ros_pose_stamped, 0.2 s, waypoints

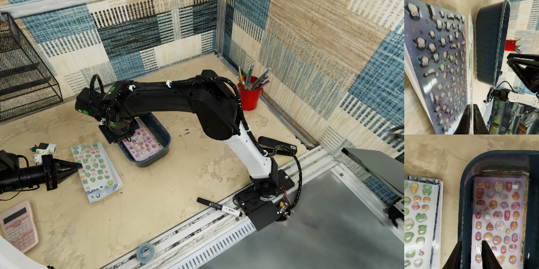R 371 38 101, 38 10 -92, 17 -98 -4, 25. L 346 203 68, 5 -90 -43, 2 -43 90, 4. Camera -136 7 701, 51 -28 -81, -49 -87 0
right_pose: {position: {x: 0.3714, y: 0.0380, z: 0.1012}, orientation: {x: -0.976, y: -0.082, z: -0.198, w: 0.036}}
right_gripper: {position: 0.0250}
left_pose: {position: {x: 0.3464, y: 0.2030, z: 0.0682}, orientation: {x: 0.846, y: 0.021, z: 0.018, w: 0.533}}
left_gripper: {position: 0.0043}

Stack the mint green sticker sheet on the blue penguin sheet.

right_pose: {position: {x: 0.3734, y: 0.0460, z: 0.0883}, orientation: {x: -0.975, y: -0.075, z: -0.205, w: 0.028}}
right_gripper: {position: 0.0249}
left_pose: {position: {x: 0.3411, y: 0.2041, z: 0.0643}, orientation: {x: 0.831, y: 0.031, z: 0.013, w: 0.555}}
left_gripper: {position: 0.0000}
